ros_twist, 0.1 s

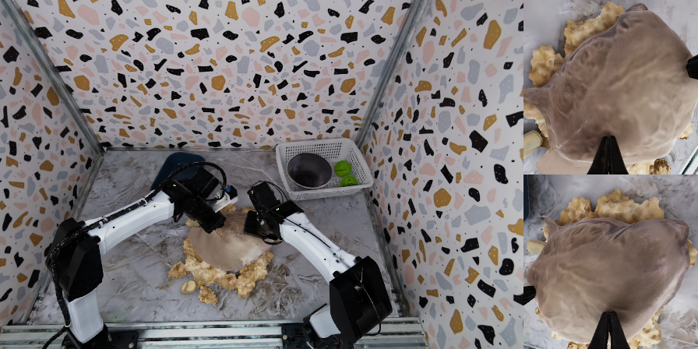R 286 -130 139, 33 27 -91, -14 -94 -33, 0. L 311 -22 134, 12 -42 -90, -78 -60 18, 0. Camera -130 -106 930, 63 -6 -78, -5 -100 4

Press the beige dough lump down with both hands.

right_twist: {linear: {x: -0.064, y: -0.038, z: -0.067}, angular: {x: -0.21, y: 0.31, z: 0.00}}
right_gripper: {position: 0.000}
left_twist: {linear: {x: 0.002, y: -0.003, z: -0.007}, angular: {x: 0.02, y: 0.04, z: -0.01}}
left_gripper: {position: 0.000}
